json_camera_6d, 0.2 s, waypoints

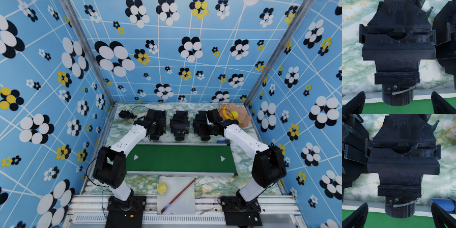R 237 106 930, -6 18 98, 100 0 6, 91. L -110 104 929, 6 17 98, 100 3 -6, 92. Camera 923, 0 -62 -78
{"right": {"position": [0.237, 0.106, 0.930], "rotation": [-0.007, -0.984, 0.179, 0.998, 0.003, 0.058], "gripper": 0.091}, "left": {"position": [-0.110, 0.104, 0.929], "rotation": [0.037, -0.985, 0.170, 0.998, 0.026, -0.065], "gripper": 0.092}}

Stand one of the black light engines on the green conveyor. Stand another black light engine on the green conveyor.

{"right": {"position": [0.236, 0.108, 0.937], "rotation": [-0.009, -0.982, 0.190, 0.999, 0.000, 0.052], "gripper": 0.092}, "left": {"position": [-0.110, 0.106, 0.935], "rotation": [0.041, -0.982, 0.184, 0.997, 0.030, -0.067], "gripper": 0.093}}
